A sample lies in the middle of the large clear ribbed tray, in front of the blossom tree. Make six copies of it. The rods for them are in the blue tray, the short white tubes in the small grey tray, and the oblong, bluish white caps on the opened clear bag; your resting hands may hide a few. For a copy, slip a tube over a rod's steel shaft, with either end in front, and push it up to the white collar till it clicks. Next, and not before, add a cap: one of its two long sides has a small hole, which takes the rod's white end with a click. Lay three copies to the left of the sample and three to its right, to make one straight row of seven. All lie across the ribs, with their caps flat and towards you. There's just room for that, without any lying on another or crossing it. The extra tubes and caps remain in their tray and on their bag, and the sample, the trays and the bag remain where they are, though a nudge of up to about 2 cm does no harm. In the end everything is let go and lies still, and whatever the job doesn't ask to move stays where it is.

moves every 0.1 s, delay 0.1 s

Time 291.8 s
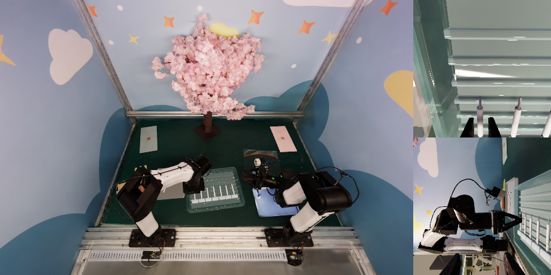C550 R540687344403500526499600497046 L482718335499600500599501514016

L496455500501501499500
L491452500501503499500
L468451504499506500500
L447450510498509501500
L437456514497510501500
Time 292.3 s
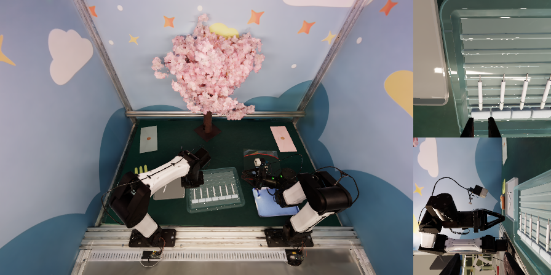C550 R540687344403500526499600497046 L479702338501600502599499512016

L440463511497513501500
L456472504497514501500
L467477501497514501500
L482483498499511500500
L491487497500508499500
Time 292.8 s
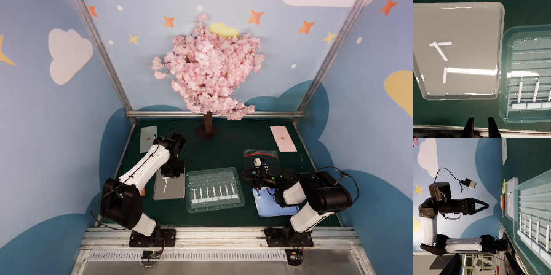C550 R540687344403500526499600497046 L459691344500600499600500506016

L496492496501506499500
L497492498501504499500
L498492499502502499500
L498492500
L499493501
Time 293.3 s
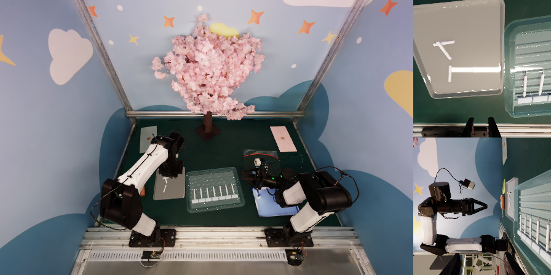C550 R540687344403500526499600497046 L458690343499600497600501500016

L499495501
L500498501
hold
hold
hold
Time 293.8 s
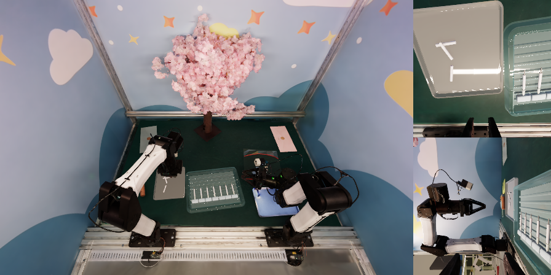C550 R540687344403500526499600497046 L458688343500600499600500500016

hold
hold
hold
hold
hold
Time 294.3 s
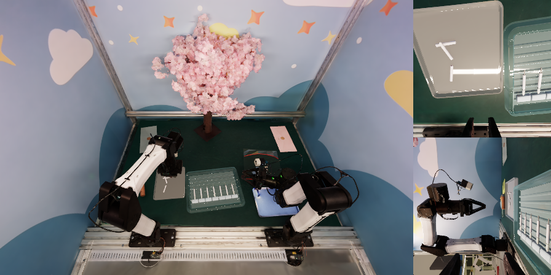C550 R540687344403500526499600497046 L458688343500600499600500500016

hold
hold
hold
hold
hold
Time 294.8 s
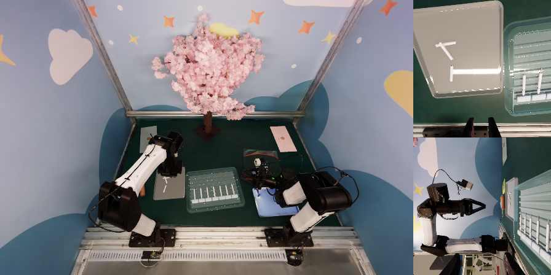C550 R540687344403500526499600497046 L458688343500600499600500500016

done
